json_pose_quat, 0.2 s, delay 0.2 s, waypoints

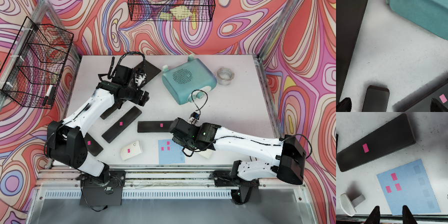R 155 -42 128, 35 30 -89, -32 -85 -41, 25. L 360 142 159, 44 -31 -84, -49 -87 6, 86. Camera -142 -2 945, 46 1 -89, 0 -100 -1
{"right": {"position": [0.155, -0.042, 0.128], "rotation": [0.188, -0.952, 0.196, -0.145], "gripper": 0.025}, "left": {"position": [0.360, 0.142, 0.159], "rotation": [0.099, 0.931, -0.237, 0.261], "gripper": 0.086}}

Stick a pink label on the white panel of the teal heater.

{"right": {"position": [0.116, -0.026, 0.091], "rotation": [0.069, -0.989, 0.116, -0.063], "gripper": 0.024}, "left": {"position": [0.365, 0.147, 0.170], "rotation": [0.099, 0.930, -0.228, 0.270]}}
